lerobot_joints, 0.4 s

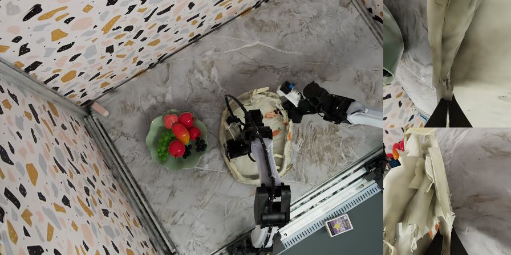R joints 29 109 59 4 -24 20, 376 -20 61, 38 66 -65, 45 -75 -49, 4. L joints -28 118 82 -62 -26 -16, 338 211 33, 9 44 -90, -22 -87 -44, 1. Camera 335 385 1430, 11 -7 -99, -50 -86 0
{"right_j1.pos": 29.4, "right_j2.pos": 109.0, "right_j3.pos": 58.8, "right_j4.pos": 4.3, "right_j5.pos": -23.7, "right_j6.pos": 19.6, "right_grip.pos": 5, "left_j1.pos": -28.2, "left_j2.pos": 118.4, "left_j3.pos": 81.5, "left_j4.pos": -62.3, "left_j5.pos": -25.8, "left_j6.pos": -15.9, "left_grip.pos": 1}

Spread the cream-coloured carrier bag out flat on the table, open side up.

{"right_j1.pos": 28.6, "right_j2.pos": 110.9, "right_j3.pos": 58.4, "right_j4.pos": 7.5, "right_j5.pos": -22.0, "right_j6.pos": 22.4, "right_grip.pos": 42, "left_j1.pos": -28.8, "left_j2.pos": 119.3, "left_j3.pos": 82.7, "left_j4.pos": -63.9, "left_j5.pos": -23.9, "left_j6.pos": -21.5, "left_grip.pos": 0}
